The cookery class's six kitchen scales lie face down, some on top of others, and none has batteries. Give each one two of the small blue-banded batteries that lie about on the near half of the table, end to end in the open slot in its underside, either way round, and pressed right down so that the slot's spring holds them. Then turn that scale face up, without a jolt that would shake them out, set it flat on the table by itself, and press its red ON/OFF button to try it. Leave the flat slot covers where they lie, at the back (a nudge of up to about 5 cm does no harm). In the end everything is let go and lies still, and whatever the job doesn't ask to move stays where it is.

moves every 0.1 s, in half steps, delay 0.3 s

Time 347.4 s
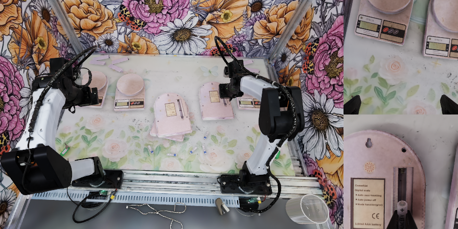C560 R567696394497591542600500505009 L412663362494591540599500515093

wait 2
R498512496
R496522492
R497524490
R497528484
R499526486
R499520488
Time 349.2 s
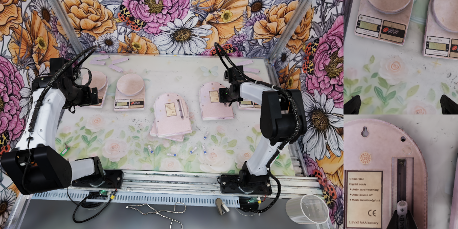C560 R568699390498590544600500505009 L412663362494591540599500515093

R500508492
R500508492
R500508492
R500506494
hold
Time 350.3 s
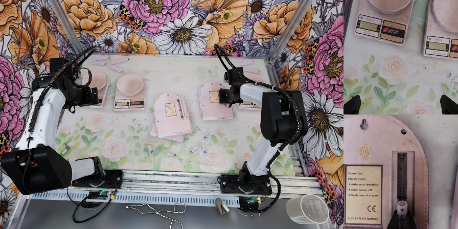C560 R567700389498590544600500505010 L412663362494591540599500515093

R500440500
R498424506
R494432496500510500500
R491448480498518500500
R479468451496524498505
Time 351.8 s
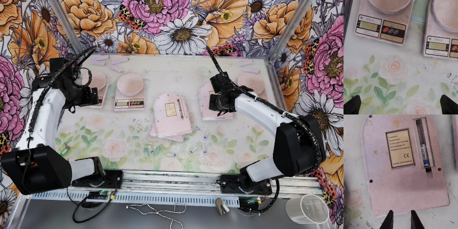C560 R553684369506589546599501485022 L412663362494591540599500515093

R491518442500528496500
R493524440500530494500
R484530429500530492500
R493524442498526492500
R506532458500528492500
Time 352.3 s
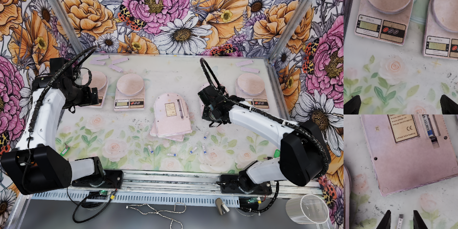C560 R547687357511588546597501475026 L412663362494591540599500515093

R512538467500528492500
R512546469499526490500
R507544474499522490500
R509536481499518490500
R512524491502514492500
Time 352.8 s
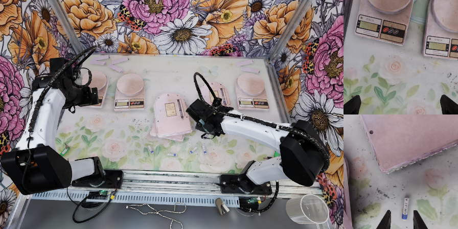C560 R542692346515588544593502464026 L412663362494591540599500515093

R514522497502510492500
R514524499501508490500
R514528501499504488500
R514528501499504488500
R514528501499502488500
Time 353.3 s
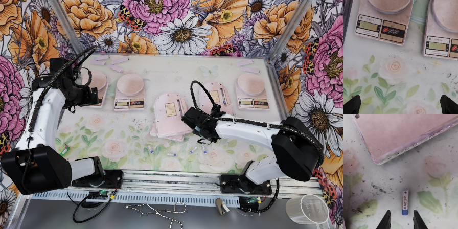C560 R541696343518588543590503457026 L412663362494591540599500515093

R516524501499502490500
R514518501499502490500
R514514501499502490500
R514510501499502488500
R516510499497502488500
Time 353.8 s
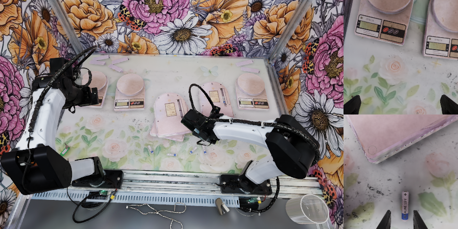C560 R541700343519588543590502456026 L412663362494591540599500515093

R518512499497502488500
R516510499497500488500
R516508499497500488500
R512504499498500492500
R510502497498500494500
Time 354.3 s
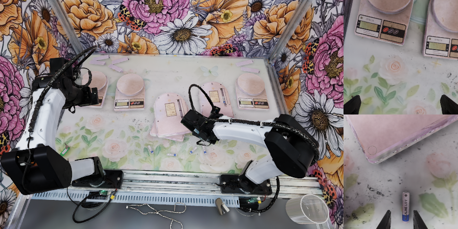C560 R541701343519588543590502455026 L412663362494591540599500515093

R506500498
hold
hold
hold
hold
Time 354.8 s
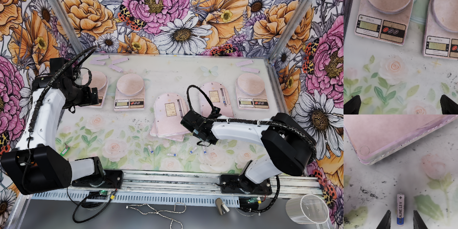C560 R542701343523587543589498455026 L412663362494591540599500515093

hold
R494516502
R492532502
R492538502
R494536500
R492526502504502504500
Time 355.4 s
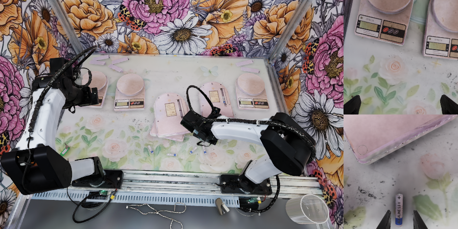C560 R542703343524588542589497455026 L412663362494591540599500515093

R490520505504502506500
R494516498502500504500
R498514492498500504500
R497512490
R497512490
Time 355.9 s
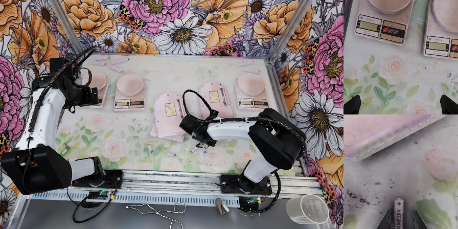C560 R542708343525588541589495455026 L412663362494591540599500515093

R497512490
R497512490
R497512490
R497512490
R497512490496502504474
R497512490496502504474
